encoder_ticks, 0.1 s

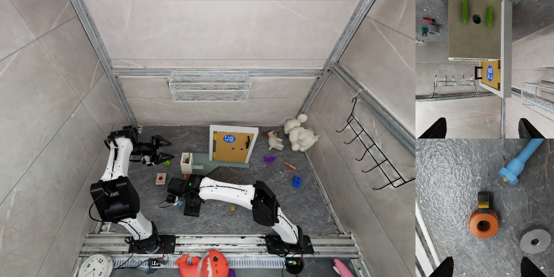R joints 72 129 113 -71 1 -12, 141 127 86, 3 6 -100, 99 -10 3, 66. L joints 14 96 88 -79 64 -92, 337 233 271, 24 -87 -42, 97 26 1, 69. Camera -120 63 901, 64 0 -77, 0 -100 0
2872,3517,3339,1245,2055,1908,66,2208,3146,3050,1145,2781,1002,69

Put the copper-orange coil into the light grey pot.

2877,3561,3351,1251,2052,1914,65,2208,3146,3050,1145,2781,1002,68
